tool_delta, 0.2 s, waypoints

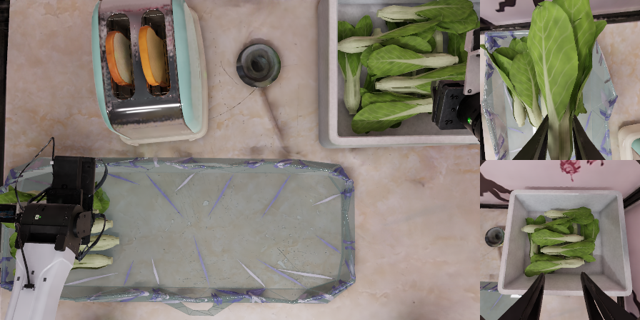R 321 725 146, -3 85 53, 100 1 3, 54. L -347 853 -64, -40 92 1, 6 2 100, 33. Camera 953, -3 100 4, 100 3 0

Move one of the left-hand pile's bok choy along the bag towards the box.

R496506506497497503501 L506497496500502500497
